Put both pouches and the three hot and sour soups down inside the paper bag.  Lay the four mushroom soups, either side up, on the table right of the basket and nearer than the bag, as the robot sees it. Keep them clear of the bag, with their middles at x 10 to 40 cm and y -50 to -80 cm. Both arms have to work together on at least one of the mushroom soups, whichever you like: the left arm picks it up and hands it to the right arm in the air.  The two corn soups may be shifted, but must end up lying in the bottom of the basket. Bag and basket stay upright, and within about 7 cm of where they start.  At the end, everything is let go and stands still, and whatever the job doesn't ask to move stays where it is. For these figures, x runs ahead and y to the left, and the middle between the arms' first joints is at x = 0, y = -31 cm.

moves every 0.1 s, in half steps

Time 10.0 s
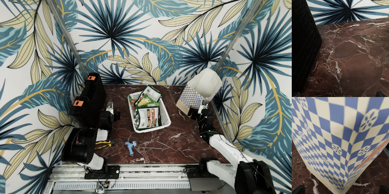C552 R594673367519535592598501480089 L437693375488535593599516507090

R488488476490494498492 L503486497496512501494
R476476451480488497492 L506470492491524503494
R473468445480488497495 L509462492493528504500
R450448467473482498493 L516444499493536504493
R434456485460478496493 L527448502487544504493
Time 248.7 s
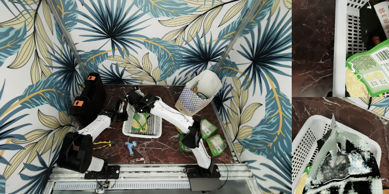C552 R497660367502572569593473525046 L469696361535581548593463495011

L504500499
L504500499
L504500499
R516496502500500503490 L504500499
R532490505498500504490 L504500499
R549482508498502507490 L504500499
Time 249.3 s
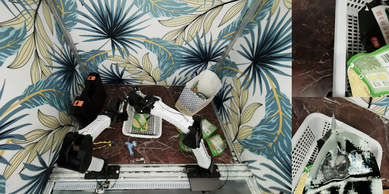C552 R498662367503572569593473525046 L469696361535581548593463495011

R558462509500502511490 L504500499
R563456512500500514490 L504500499
R558456511500500514490 L504500499
R551456507500498517490 L504500499
R544454505499496520490 L504500499
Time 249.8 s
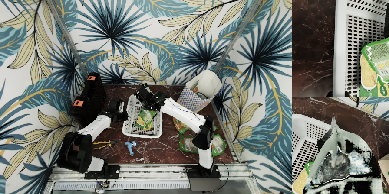C552 R511658370504572569594474521046 L469696361535581548593463495011

R547446497501496524490 L504500499
R551434490502498528490 L503500497
R552418479505500534490 L503500497
R548408469507502537490 L504500499
R542402463507502540490 L504500499
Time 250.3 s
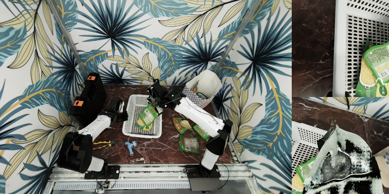C552 R524647368500570571597483517046 L469696361535581548593463495011

R541404459507504543490 L504500499
R523436470502502534490 L504500499
R508468479498498524490 L504500499
R495494491495496518490 L503500497
R487504495494496514490 L503500497
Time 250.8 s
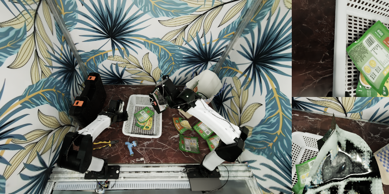C552 R529636364495567574599492514046 L469696361535581548593463495011

R486502497495496515490 L504500499
R486496497495496515490 L504500499
R487494498497496514490 L503500497
R489492500500496511490 L503500497
R492490500503498509490 L503500497
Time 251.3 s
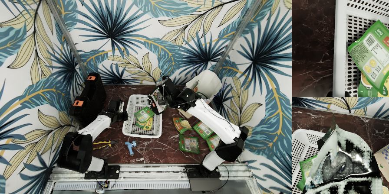C552 R528638363491569572599497516046 L469696361535581548593463495011

R494488500503498506490 L504500499
R497488500 L504500499
R500490500 L503500497
R501490501 L503500497
R501492501 L503500497
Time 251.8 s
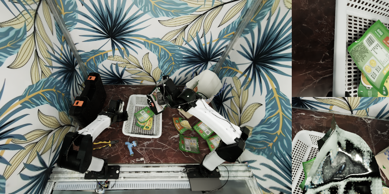C552 R528637363489569572599499516046 L469696361535581548593463495011

R501494501 L504500499
L503500497
L503500497
R517474492509496489490 L503500497
R532450484516492479490 L503500497
R540438478519492476490 L503500497
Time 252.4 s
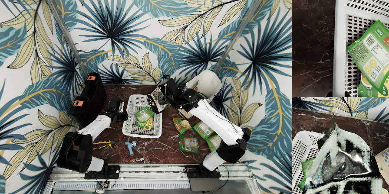C552 R529634363489567574598496518046 L469696361535581548593463495011

R550420477523492470490 L504500499
R547414477526488464490 L503500497
R539432483521490464490 L503500497
R536434488522488460490 L511500497500498500491
R533432491522488454490 L520500498500490500491
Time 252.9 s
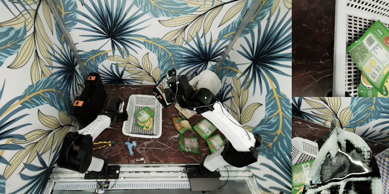C552 R536618360491556582595480524046 L469696361534581548593463495011

R526448492518490461490 L518500499500490500491
R523438498521488458490 L521500499499482499491
R520432503522488454490 L526500498497478497491
R514448503517490459490 L521500499499480496491
R508448514518492455490 L523500498497478494491
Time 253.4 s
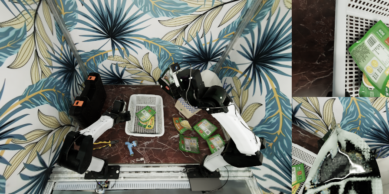C552 R541602358492544589588461527046 L472696361530581551594466500011

R498460524516490447490 L524500499497474494490
R489470538513490438490 L528500498497470494490
R487474548512490434490 L531500498497468494490
R494498558505494429490 L521500499497474491540
R501518565498498428490 L513500499495480491540
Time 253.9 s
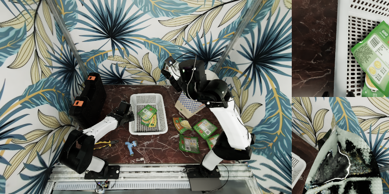C552 R540592364497535594572436527046 L475698361520582554595470511034

R515540565488500426490 L510498499496486490534
R524554563482500426490 L518482502502492484507
R540560553478496427490 L523464498505496482500
R553562541474494429490 L521454491505498479500
R563552529472490433490 L516432476505500482500
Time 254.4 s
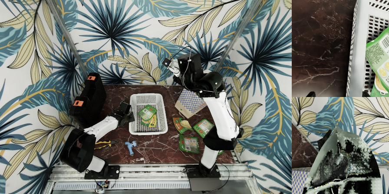C552 R550596374511540591545416531046 L473699359516584552595472516054

R566548520469484435490 L512412464505500482500
R562542510469480441490 L507402455507514485500
R562534502470478445490 L506396451507526487500
R548526493474478455490 L508406459507532490500
R557522482473474457490 L508402468509540495500
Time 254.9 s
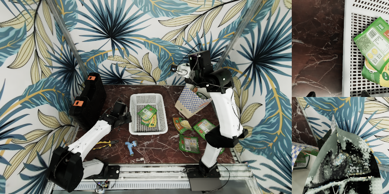C552 R564600376518548586517413546046 L470685352520582553596472507054

R566522476472472455490 L508400471510548496500
R547524483476478463490 L513418479507540493500
R547530480473474462490 L515416483510544493500
R547538483469468461490 L517416486511550495500
R550552486463460461490 L513412496516556496500
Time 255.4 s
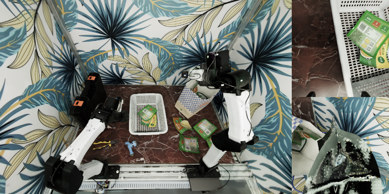C552 R578600372518554582495417556046 L467674350527582550596477485054

R558556486460458461490 L514412500517560498500
R544568505460450472490 L514432503516564499500
R529580525459442483490 L514446503514564500500
R511590547463444499490 L514456503514560498496
R495598565466448510490 L517456503516556496500
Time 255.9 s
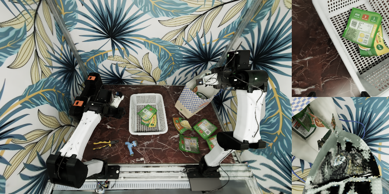C552 R594607372511566574475429566046 L463667353536583543588485456052

R484604579467454517490 L518454502516552493500
R485606583471462525490 L518454505516550493500
R489596579477472530490 L517454506517546492500
R497584572481478535490 L518454508517546492500
R490560556488482528490 L520458503514536489500
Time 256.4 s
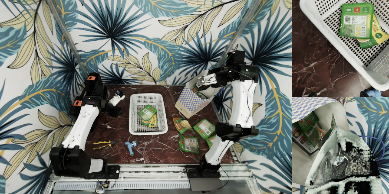C552 R598623385493576564477436573046 L461665355541583537575491435051

R490566556485494531490 L518456508516540491500
R490572553482504533490 L514454509516544491500
R489560544484506529490 L515454507516538491500
R492564544481516529490 L514456509517542489500
R490568539478526529490 L513458505517548492500
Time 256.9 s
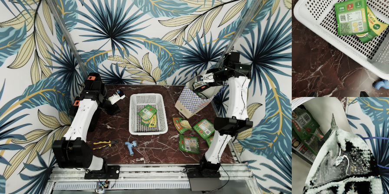C552 R600632392488579560490439579046 L458663357545584531560497420051

R485570534477532530490 L515458507516538488500
R486574529475532529490 L523462501512526486500
R485570525477528525490 L529466492509516483500
R481570524478522523490 L528462495508510482500
R478572521477516522490 L528462498508508482500
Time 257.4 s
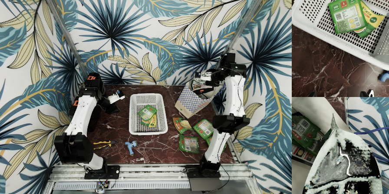C552 R601637396491582557513444582046 L457663358547584527549500413051

R478570518478512521490 L527462499508506482500
R480568516478510518490 L525466501508504482500
R478564515480508516490 L520476498505502485500
R480562514481508515490 L514482498503502489500
R477562514481506515490 L509486497503500494500
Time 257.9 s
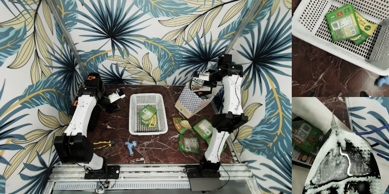C552 R601641398491583554523449583046 L460660358553580527547499412051

R479556509483502514490 L503488500
R479552506484500512490 L500492500
R479550506484498509490 L499494501
R477550505484496509490
R477544502486494508490
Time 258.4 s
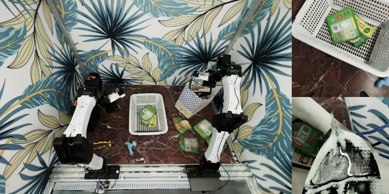C552 R600642399491584554527450582046 L461658358554579529547499412051

R477544502486494508490
R480542502486494508490
R483534500488496508490
R489518494493498507490
R490512493493498507490
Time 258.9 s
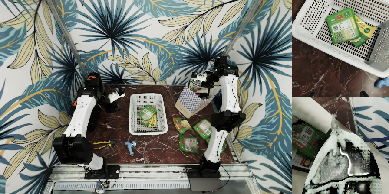C552 R599647400489585551526453584046 L461658358554579529548499412051

R490510493494498505490
R489508491494498505490
R490508493494498505490
R490508493494498505490
R490508493494498505490
R490508493494498505490
R492508494496498504490
R493508496496498504490
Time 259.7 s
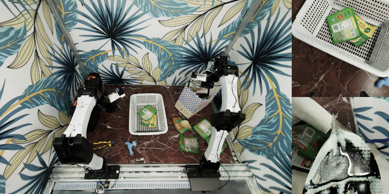C552 R599647400488586550526454585046 L461658358554579529548500412051

R495508494
R495508494
R496508496
R496508496
R496508496
R497506497
R497506497
R496504498
R497504497
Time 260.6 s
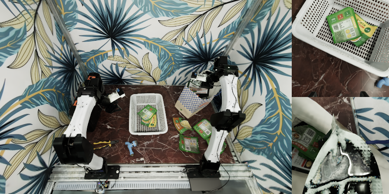C552 R598647399487586550526454585046 L461658358554579529548500412051

R499502499
hold
R496498487496506504490
R496492476491512508490
R497488473491526517490
R497484473488538525490
R498486472485546531490
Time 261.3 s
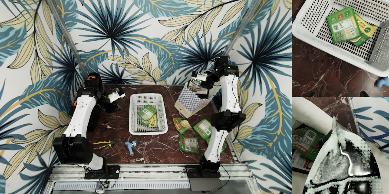C552 R598646399486585550536457583046 L461658358554579529548500412051

R497486467483552535490
R499494467482552536490
R500500465479552536490
R494504462476550539490
R486508456473548542490
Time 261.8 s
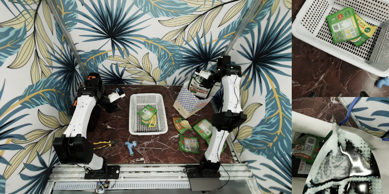C552 R601645399486585551565468570045 L461658358554579529548500412051

R477514453470546544490
R472518450468546547490
R466524450465544550490
R463528452462542550490
R459526454466530543490
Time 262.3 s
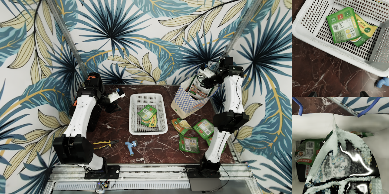C552 R602646398484585550585486550045 L461658358554579529548500412051

R459522456471518533490
R464522459475510523490
R470518462477504516490
R473516462478502512490
R473514462478502512490
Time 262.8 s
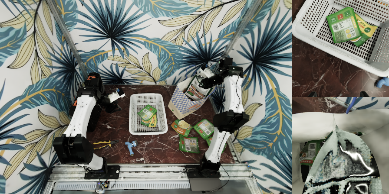C552 R600647397479585549589495546045 L461658358554579529548499412051

R474516464480502511490
R478516465481500509490
R480514467481500507490
R481514468483500505490
R484514468484500504490
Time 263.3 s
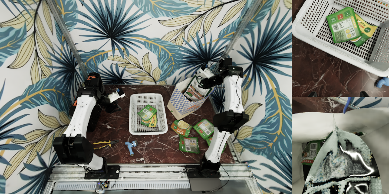C552 R599647396477585547589499546045 L461658358554579529548499412051

R485512470486500502490
R488512473486500502490
R488510473486498502490
R488510473487498501490
R486508477489498494490
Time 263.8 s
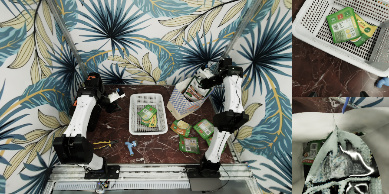C552 R598647396476585547589500546045 L461658358554579529548499412051

R485506484490498487490
R488504490493498481490
R493500498496498476490
R510500507502500470490
R521496516507502466490
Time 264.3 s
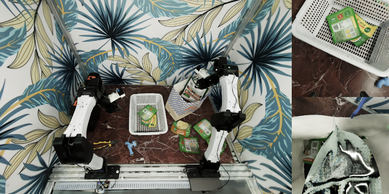C552 R592647395477587543587498549045 L461658358554579529548499412051

R535496519511502465490
R543494522512500464490
R553494524515500464490
R559492527517498462490
R560492526517500462490
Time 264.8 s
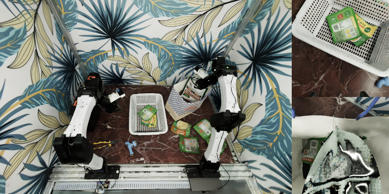C552 R591648395479588544586495551045 L461658358554579529548499412051

R564492530518500461490
R571490532518500458490
R571490532518500458490
R577490535517502457490
R581490536518502455490
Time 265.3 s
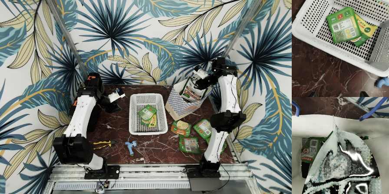C552 R591647394478587544584494554045 L461658358554579529548499412051

R582490538520504457490
R582490538520506457490
R582492538518506458490
R582490538518508458490
R582490538518508458490
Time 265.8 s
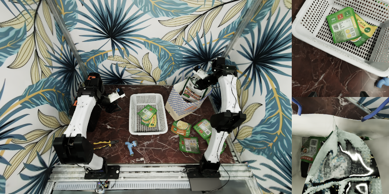C552 R591648394478587544583493556045 L461658358554579529548499412051

R582490538518508458490
R584490536518508458490
R584490536518508458490
R582490538518508458490
R568484534521512452490
R556476533524516444490
R543470531527518439490
R536464532529522437490
R534460533530526439490
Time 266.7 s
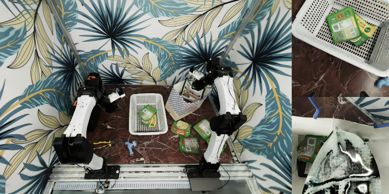C552 R586647393489588546580481557045 L461658358554579529548499412051

R534454533531530443490
R533450532536532442490
R533446532538530444490
R540446534538526450490
R544448532541522450490
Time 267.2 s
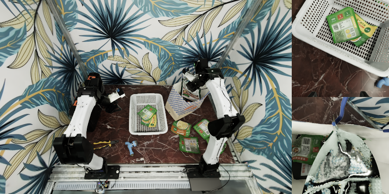C552 R580647392506586551579465551045 L461658358554579529548499412051

R546450531542518449490
R544450530545516446490
R544450530540512449490
R546456525538510447490
R546460522535510447490
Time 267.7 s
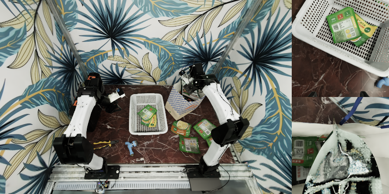C552 R577648391515578560574451546045 L461658358554579529548499412051

R552460525540510446490
R559460533540514449490
R564456539538518456490
R571450546535522464490
R574448549533526466490
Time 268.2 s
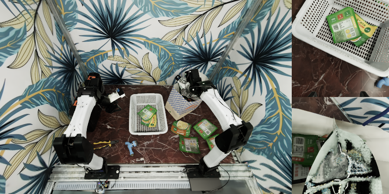C552 R574650388517574565565442549045 L461658358554579529548499412051

R576448549533528468490
R576448549533528468490
R575446547532528470490
R575446547532528470490
R575446547532528470490
R585446552532528470490
R595446556533528471490
R603444562532528473490
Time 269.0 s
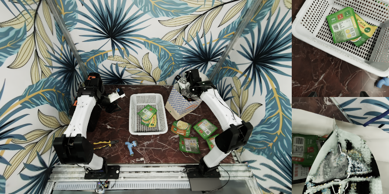C552 R575650389517574565564441549045 L461658358554579529548499412051

R611444565532528473490
R610446564530528474490
R606444560528526474490
R606444560528526474490
R607444558526526475490
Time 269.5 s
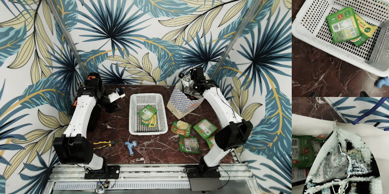C552 R581650394517573566566442547045 L461658358554579529548499412051

R607444555525526474490
R610444555525526474490
R612444551525526474490
R613444550525526474490
R615444548525528474490
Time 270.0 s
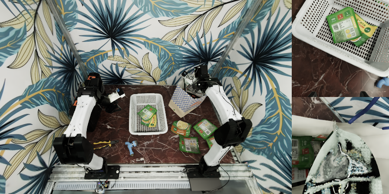C552 R586649398515574566567443548045 L461658358554579529548499412051

R617444549523528472490
R616444547525528471490
R613446544523528470490
R611446541523528470490
R605446538523528470490
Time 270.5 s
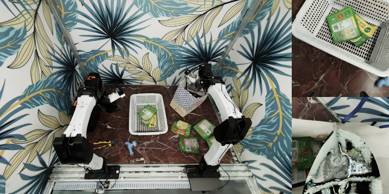C552 R590649400514574566568445548045 L461658358554579529548499412051

R605446538523528470490
R608446538523528470490
R611446541522528468490
R611446541524528467490
R607446537524528467490
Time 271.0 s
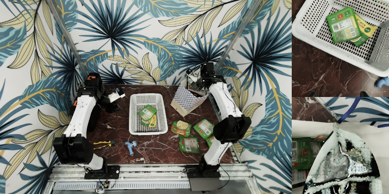C552 R592649402512574566569446549045 L461658358554579529548499412051

R600446532524528467490
R600446532524528467490
R598446531524528467490
R598446531525528465490
R598446531525528465490
R598446531525530465490
R594448529524530467490
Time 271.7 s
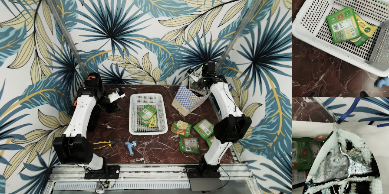C552 R595649403513574566568445548045 L461658358554579529548499412051

R581448525522528468490
R567448519521528469490
R555448511518526472490
R548448507518524475490
R544450503516522476490
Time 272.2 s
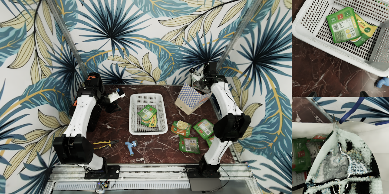C552 R600649406520571568567440544045 L461658358554579529548499412051

R540452501515520481490
R534456498513518482490
R526460498512514486490
R517464498510510490490
R510468496509506495490
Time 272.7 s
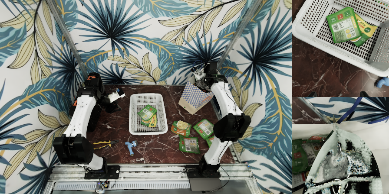C552 R605646407530567568565433537045 L461658358554579529548499412051

R504476496506504497490
R499482496
R496486496
R494488497
R494488497
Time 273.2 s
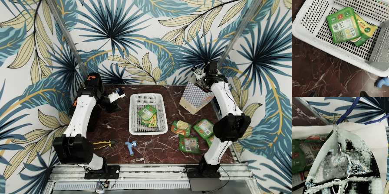C552 R606645407532565568564432535045 L461658358554579529548499412051

R494490497
R494490497
R494492497
R493494498
R494498500
